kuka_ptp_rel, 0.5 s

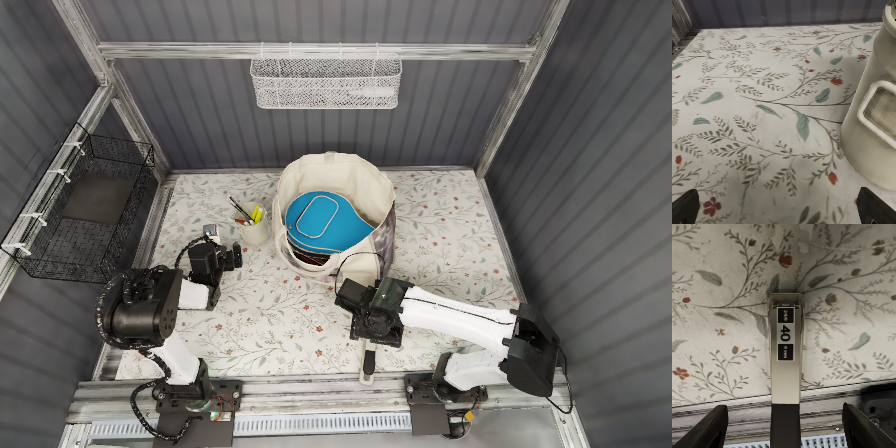R joints 60 74 53 -66 3 71, 110 -126 98, 5 1 -100, -18 -98 -2, 73. L joints -2 99 26 47 -8 0, 406 310 51, 89 10 -45, 8 -99 -7, 94. Camera -161 -16 970, 57 -3 -82, -3 -100 1

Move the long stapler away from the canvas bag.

R: PTP_REL {A1 0.86, A2 1.55, A3 0.51, A4 0.08, A5 -1.44, A6 1.15}
R: GRIP(72.6)
